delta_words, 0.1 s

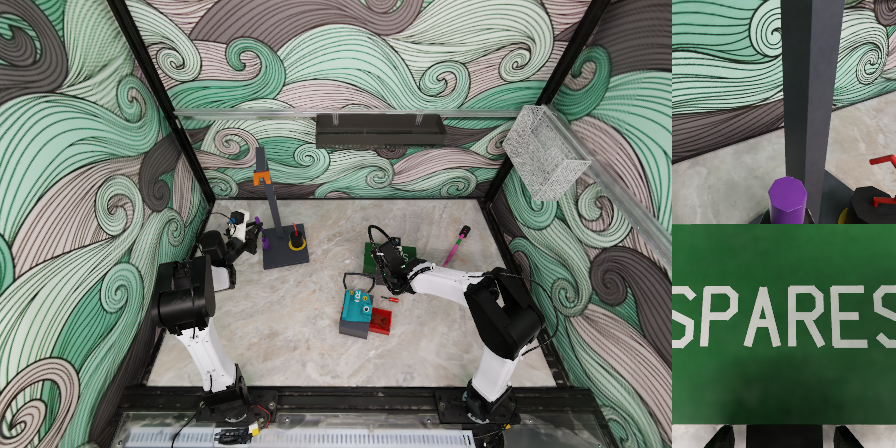R 173 838 492, 7 82 56, 99 0 -12, 53. L -258 731 612, 46 9 88, 88 3 -47, 13. Camera 879, 0 77 64, 100 0 0

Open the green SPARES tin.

R right 1 near 1 tipaway 0 close 5 L down 6 near 2 tipnear 2 close 13
